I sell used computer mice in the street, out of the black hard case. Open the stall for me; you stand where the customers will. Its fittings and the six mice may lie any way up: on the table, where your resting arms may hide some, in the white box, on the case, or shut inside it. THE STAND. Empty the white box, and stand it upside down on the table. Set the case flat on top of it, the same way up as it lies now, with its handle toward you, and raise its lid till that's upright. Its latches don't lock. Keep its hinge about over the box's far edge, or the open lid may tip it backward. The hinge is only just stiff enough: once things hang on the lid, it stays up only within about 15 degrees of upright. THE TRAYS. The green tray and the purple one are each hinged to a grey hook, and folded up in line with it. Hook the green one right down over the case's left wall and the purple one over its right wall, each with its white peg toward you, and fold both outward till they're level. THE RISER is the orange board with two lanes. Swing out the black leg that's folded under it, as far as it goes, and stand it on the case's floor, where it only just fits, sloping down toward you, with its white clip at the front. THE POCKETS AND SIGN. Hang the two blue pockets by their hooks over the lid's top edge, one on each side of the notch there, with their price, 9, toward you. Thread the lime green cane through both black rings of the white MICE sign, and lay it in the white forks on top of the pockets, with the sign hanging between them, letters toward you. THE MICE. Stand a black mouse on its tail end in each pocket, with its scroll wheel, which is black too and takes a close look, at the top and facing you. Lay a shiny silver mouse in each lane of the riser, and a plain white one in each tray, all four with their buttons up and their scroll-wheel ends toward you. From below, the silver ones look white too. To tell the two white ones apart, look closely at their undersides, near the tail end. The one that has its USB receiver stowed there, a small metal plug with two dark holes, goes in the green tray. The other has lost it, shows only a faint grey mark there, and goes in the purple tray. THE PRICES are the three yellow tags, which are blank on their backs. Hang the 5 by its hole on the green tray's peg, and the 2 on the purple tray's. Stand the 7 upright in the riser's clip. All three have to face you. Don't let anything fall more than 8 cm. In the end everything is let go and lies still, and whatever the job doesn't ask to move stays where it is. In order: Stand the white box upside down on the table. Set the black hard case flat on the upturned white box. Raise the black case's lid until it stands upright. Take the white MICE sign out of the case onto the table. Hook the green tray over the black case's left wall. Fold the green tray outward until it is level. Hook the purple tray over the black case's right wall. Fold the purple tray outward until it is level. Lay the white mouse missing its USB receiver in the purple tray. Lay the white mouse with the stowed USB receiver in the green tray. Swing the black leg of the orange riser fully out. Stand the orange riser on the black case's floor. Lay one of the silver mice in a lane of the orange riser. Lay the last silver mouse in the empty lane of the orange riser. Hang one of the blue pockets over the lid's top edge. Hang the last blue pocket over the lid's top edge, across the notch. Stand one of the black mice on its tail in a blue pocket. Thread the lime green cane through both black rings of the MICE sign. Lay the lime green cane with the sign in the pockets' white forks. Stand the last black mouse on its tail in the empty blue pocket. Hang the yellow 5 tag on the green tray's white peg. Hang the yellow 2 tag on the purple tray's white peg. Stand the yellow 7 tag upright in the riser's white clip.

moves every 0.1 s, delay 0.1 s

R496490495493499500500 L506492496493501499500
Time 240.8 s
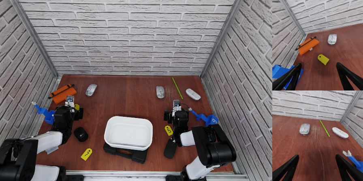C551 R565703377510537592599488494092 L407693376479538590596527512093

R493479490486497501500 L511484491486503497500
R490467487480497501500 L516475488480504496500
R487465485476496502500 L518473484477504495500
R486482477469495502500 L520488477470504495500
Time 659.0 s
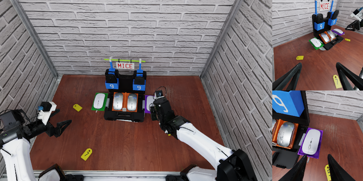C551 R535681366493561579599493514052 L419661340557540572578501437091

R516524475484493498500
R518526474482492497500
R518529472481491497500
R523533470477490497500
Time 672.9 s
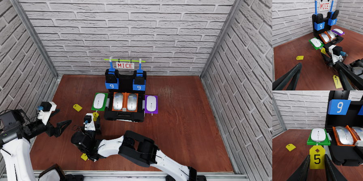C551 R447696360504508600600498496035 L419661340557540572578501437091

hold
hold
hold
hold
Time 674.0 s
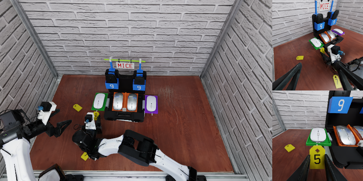C551 R447697362504508600600498496035 L419661340557540572578501437091

R499500502
hold
hold
R499501503
R500501506
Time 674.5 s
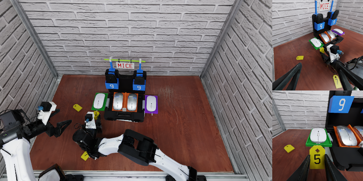C551 R447697363504508600600498496035 L419661340557540572578501437091

R500503508
R501503509
R501503509501500500500
R501503509
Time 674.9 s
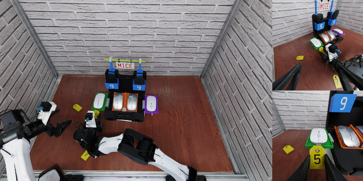C551 R447698365504508600600498496035 L419661340557540572578501437091

R501502506
R500501503
hold
hold
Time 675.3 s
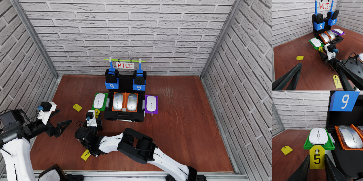C551 R447699367504508600600498496035 L419661340557540572578501437091

hold
hold
R500500500500500501514
R500500500500500500513
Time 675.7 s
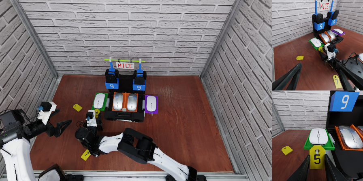C551 R447699367504507600600499496037 L419661340557540572578501437091

R500500500500500500509
hold
hold
hold
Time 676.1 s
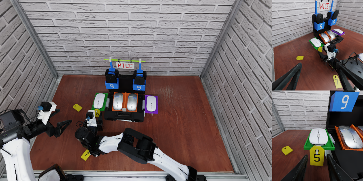C551 R447699367504507600600499496048 L419661340557540572578501437091

R499500492 L498507508495494500460
R499499483 L497513515490489499460
R502498471499499502500 L495517519486485499478
R506496458497498503500 L492519521485482498500
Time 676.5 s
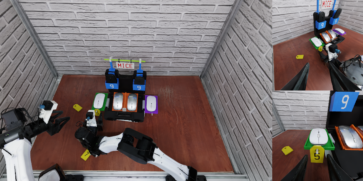C551 R447699366503507600600499497048 L419663342555543571580497440052

R508493456497497503500 L488516520487481499500
R516479459496494509500 L487519522486480498500
R524470465494492515500 L487521524485478498500
R530470471492489517500 L487524526483477498500
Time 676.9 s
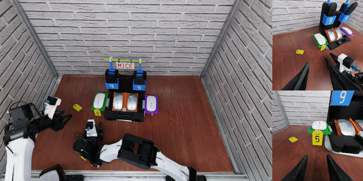C551 R449703352497512599600499504048 L419668347546553572587488453052

R528473475490486519500 L486524526483475499500
R525478477489484520500 L485523527483474499500
R523482478488483519500 L484519528485474500500
R521482479488482520500 L483514529486474500500
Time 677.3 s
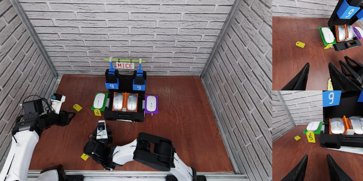C551 R459697345482521596598513515048 L418677353535567566594478473052

R520480480489482521500 L483510530487474501500
R521480482489482521500 L485510530488474501500
R521480483489482521500 L486511529487474501500
R522479485489483521500 L486513527487475501500
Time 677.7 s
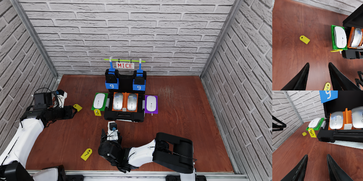C551 R467694339462528588591531529048 L416683360523578559597474497052

R522479485489482521500 L486514526486475500500
R521480484489482521500 L487516523485475500500
R522481484488481520500 L489518521484475500500
R522481484488481520500 L490518520483476500500
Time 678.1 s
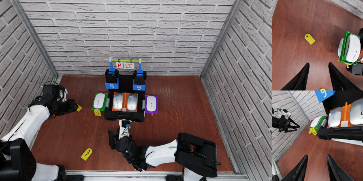C551 R475691336445530578579549537048 L413689369513586549594474521052

R522481484489480519500 L490519518483476500500
R521483483489479519500 L490519517482476500500
R521485482489479518500 L491520515482477501500
R521485481489478518500 L492521514481477501500
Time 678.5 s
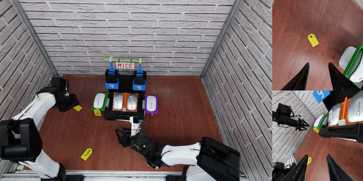C551 R484686335429527565563566541048 L411695377506593536587477544052

R521484481489477518500 L492522512480477501500
R521485480489477518500 L492522510480477501500
R520486479489476518500 L493522509479478501500
R520486478490475518500 L493522506478478501500
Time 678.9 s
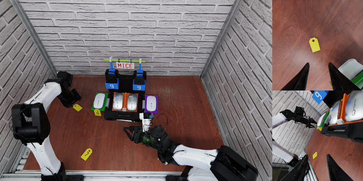C551 R493683335417521551545580540048 L410700385503598522575483564052

R520485478490475518500 L493523506478478501500
R520483478491475518500 L495517497482484502500
R517482478492476517500 L496511488486489502500
R513486479494478513500 L497505482490494503500
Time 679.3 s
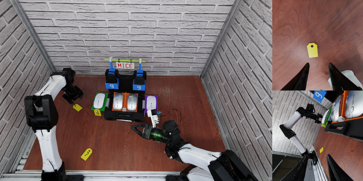C551 R501680335407512536525590536048 L409706391503600508563492578052

R509489481496481511500 L496502487493497503500
R508490485497484509500 L497502491495498504500
R507490489498487508500 L497502492496498504500
R507489491500490507500 L497502494497499503500
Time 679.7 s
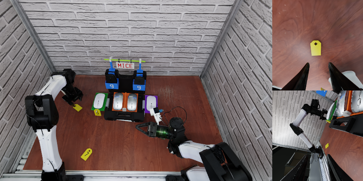C551 R504679334403504522511595531048 L409707389503600503560496580052

R506488493501491506500 L497502496498499502500
R507487495501492506500 L499501498
R507488497501493505500
R505488497502494504500
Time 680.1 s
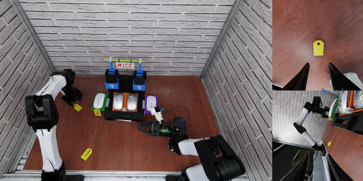C551 R506678334401500515504596527048 L408707387500600501559499581052

R502489495503496503500
R501491494503497502500
R501494495503498502500
R501495496
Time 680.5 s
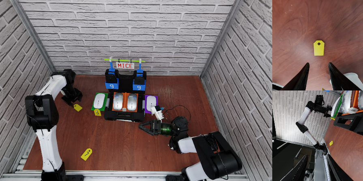C551 R507676334401497512501596528048 L408707387500600501559499581052

R501496497
R501496497
R501498498
R501499498
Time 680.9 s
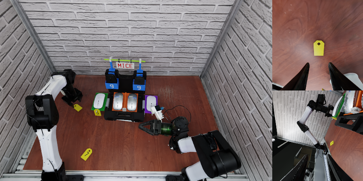C551 R507675334401496511500596529048 L408707387500600501559499581052

R501499498
hold
hold
R500502499
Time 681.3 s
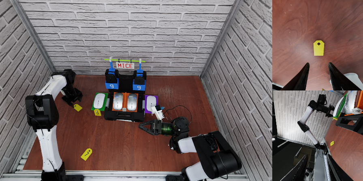C551 R507674334401496511499595531048 L408707387500600501559499581052

R500503499
hold
hold
hold
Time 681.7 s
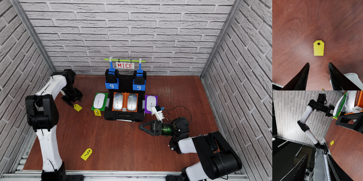C551 R507675333401496510499595530048 L408707387500600501559499581052

hold
L501511501
L502520500
L502521500
L502525497
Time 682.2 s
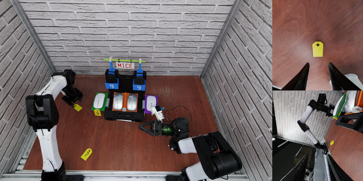C551 R507675333401496510499595530048 L408709388500600502559499581052

L501523499
L501521499
L501517499
L501515499
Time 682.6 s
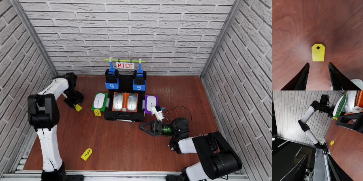C551 R507675333401496510499595530048 L408714388500600501559499580052

L500514498
L500515497
L500516496
L500516495
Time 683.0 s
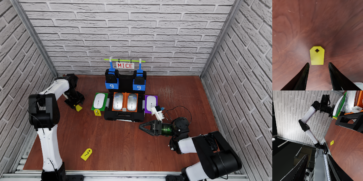C551 R507675333401496510499595530048 L408717388500600502559498580052

L500514496
L500510496
L500508496
L500506495
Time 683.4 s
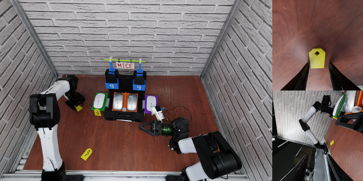C551 R507675333401496510499595530048 L408719389500600502559498580052

L501506494
L501506494
L500505495
L500502498
